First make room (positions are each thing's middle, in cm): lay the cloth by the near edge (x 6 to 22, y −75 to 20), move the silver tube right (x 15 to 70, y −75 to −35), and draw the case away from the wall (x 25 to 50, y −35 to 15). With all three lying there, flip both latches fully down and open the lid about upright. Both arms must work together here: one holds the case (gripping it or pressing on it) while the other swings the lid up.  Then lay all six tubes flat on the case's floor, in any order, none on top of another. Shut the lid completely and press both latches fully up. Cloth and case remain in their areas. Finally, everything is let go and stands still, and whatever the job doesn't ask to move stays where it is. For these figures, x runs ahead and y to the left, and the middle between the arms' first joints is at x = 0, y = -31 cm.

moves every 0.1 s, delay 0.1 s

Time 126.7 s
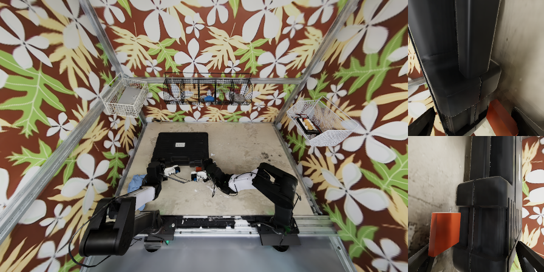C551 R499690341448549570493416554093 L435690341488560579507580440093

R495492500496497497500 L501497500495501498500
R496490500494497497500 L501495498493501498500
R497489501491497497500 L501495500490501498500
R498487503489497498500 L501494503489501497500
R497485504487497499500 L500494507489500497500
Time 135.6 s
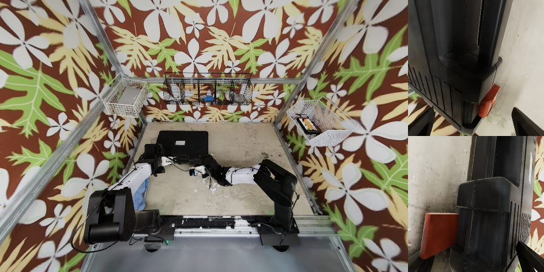C551 R497690347452561564487424563094 L434684347493584554509555417094

R498483507487499503500
R497483507487499503500
R496483508487499504500
R496486508487499503500
R497492506487499502500
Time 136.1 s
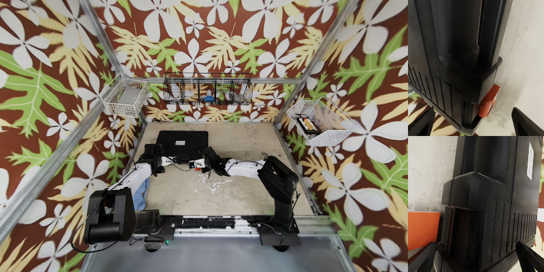C551 R497686351453569555488433573094 L434684347493584554509555417094

R498496507489499501500
R498496510490500502500
R497493511494500503500
R496491512497501504500
R496490512499501504500
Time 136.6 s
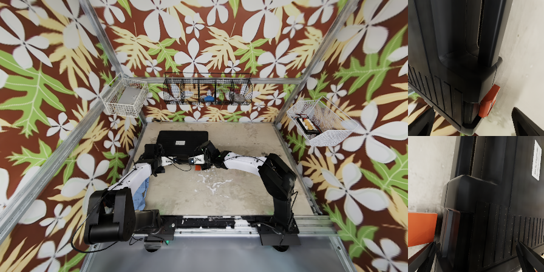C551 R496686353453576545486443581094 L434684347493584554509555417094

R496490511501501504500
R496489511501501505500
R497489511502501505500
R497489511502502505500
R497489511502502504500
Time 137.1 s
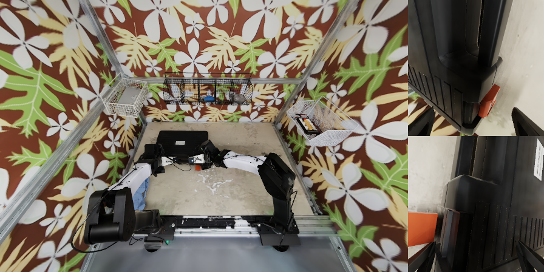C551 R496686353453577543486445582094 L434684347493584554509555417094

R496489510503502504500
R496489510503501504500
R496489510504501504500
R496489510504501503500
R496489509504501503500
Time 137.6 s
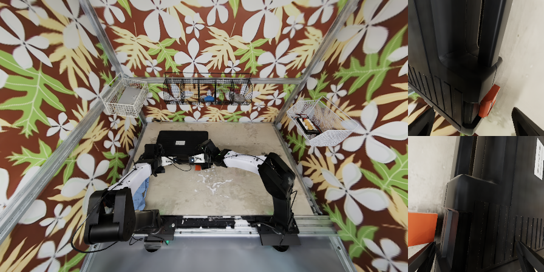C551 R496686353452577542487446583094 L434684347493584554509555417094

R496489509504501503500
R496489509504501503500
R496490508504501503500
R496490508504501503500
R496490508504501503500
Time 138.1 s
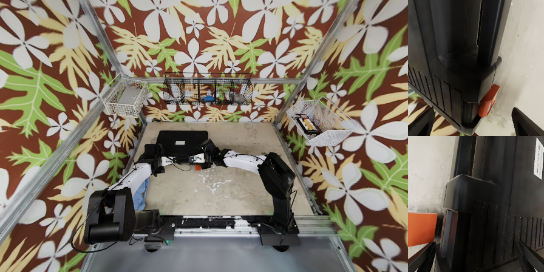C551 R496686353452577542487446583094 L434684347493584554509555417094

R496490507504501503500
R493485499507502504500
R490480490511503506500
R489475472518503507500
R490469455525503509500
R494474447525501507500
R500485449524500504500
R507503467518501501500
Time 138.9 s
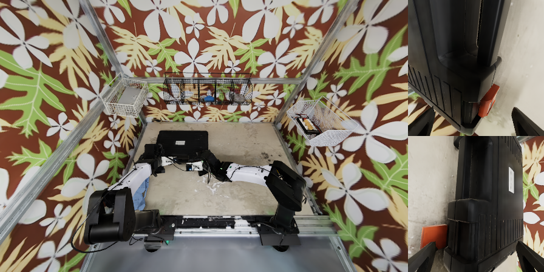C551 R492678342446559560495426567094 L434684347493584554509555417094

R513516479514501497500
R513519485510500495500
R510522484507498494500
R509528482502497491500
R509533480499496489500
